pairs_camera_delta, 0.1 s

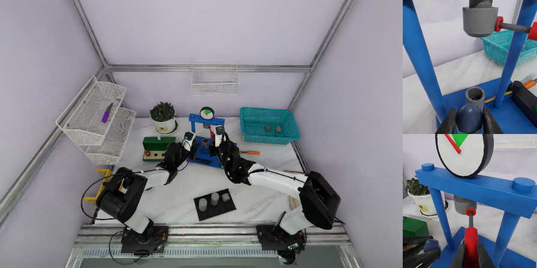R 60 16 796, -29 -60 75, 96 -22 20, 14. L -28 44 865, 56 -50 66, 82 45 -35, 28. Camera 869, 0 -63 -77

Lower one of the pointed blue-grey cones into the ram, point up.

R: position x=+0 y=+0 z=+0 rotation rx=+0.1 ry=+0.0 rz=+0.1 grip=-14 | L: position x=+29 y=-27 z=-4 rotation rx=+5.1 ry=+1.5 rz=-3.4 grip=-10
